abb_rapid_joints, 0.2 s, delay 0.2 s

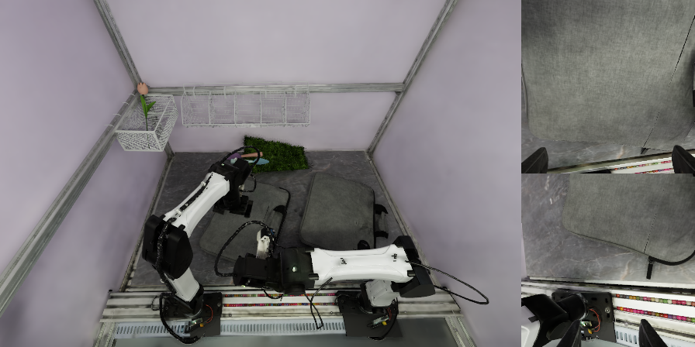R joints 91 96 89 -54 23 93, 75 104 201, 39 43 -82, -8 -87 -49, 40. L joints -32 96 88 -80 -1 -16, 275 161 160, 2 -1 -100, -20 -98 1, 88. Camera -119 72 875, 64 -1 -77, -2 -100 0
T_ROB_R: MoveAbsJ [90.9,96.4,88.6,-53.7,23.0,93.5], vmax, fine, tool0;
T_ROB_R: g_MoveTo 39.9;
T_ROB_L: MoveAbsJ [-31.7,95.8,88.2,-79.9,-0.5,-15.8], vmax, fine, tool0;
T_ROB_L: g_MoveTo 88.3;

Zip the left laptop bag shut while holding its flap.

T_ROB_R: MoveAbsJ [91.3,98.6,85.6,-64.3,23.4,91.1], vmax, fine, tool0;
T_ROB_R: g_MoveTo 40.4;
T_ROB_L: MoveAbsJ [-31.7,94.7,87.0,-80.0,-1.2,-16.3], vmax, fine, tool0;
T_ROB_L: g_MoveTo 88.1;
